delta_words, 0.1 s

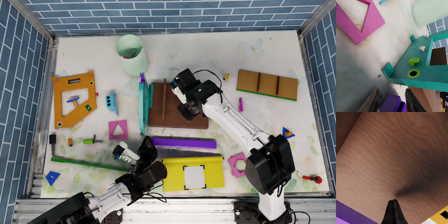R 67 806 223, -9 99 9, 78 1 63, 0. L -106 839 102, -2 52 85, 47 -75 47, 39. Camera 868, -2 97 26, 100 2 0

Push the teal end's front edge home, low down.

R down 4 away 1 tipaway 0 L right 0 tipaway 0 close 39
